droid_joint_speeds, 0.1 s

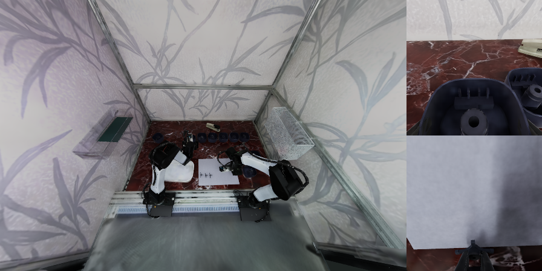R joints 30 85 44 -51 7 -62, 192 -211 41, 3 -11 -99, 100 5 2, 10. L joints -31 116 42 54 -32 -10, 442 138 77, 95 3 -30, 3 -100 -1, 84. Camera -140 32 867, 63 0 -78, 3 -100 2

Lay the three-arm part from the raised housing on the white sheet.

[-0.01, 0.02, -0.03, 0.03, 0.00, 0.01, 0.95, -0.01, 0.02, 0.02, -0.01, -0.03, 0.01, 0.17]
